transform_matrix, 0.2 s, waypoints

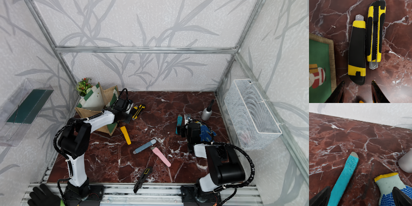R 383 -270 81, 87 0 -48, 7 -99 13, 95. L 450 129 63, 51 -11 -85, -36 -93 -9, 40. Camera -120 -62 929, 63 0 -78, 1 -100 0
right matrix: 0.480 0.069 0.875 0.383 0.145 -0.989 -0.001 -0.270 0.865 0.127 -0.485 0.081; gripper: 0.095
left matrix: 0.781 -0.361 0.510 0.450 -0.356 -0.928 -0.111 0.129 0.513 -0.095 -0.853 0.063; gripper: 0.040

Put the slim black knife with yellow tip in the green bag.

right matrix: 0.480 0.069 0.875 0.383 0.145 -0.989 -0.001 -0.270 0.865 0.127 -0.485 0.082
left matrix: 0.783 -0.356 0.510 0.451 -0.348 -0.930 -0.114 0.134 0.515 -0.088 -0.853 0.051; gripper: 0.047
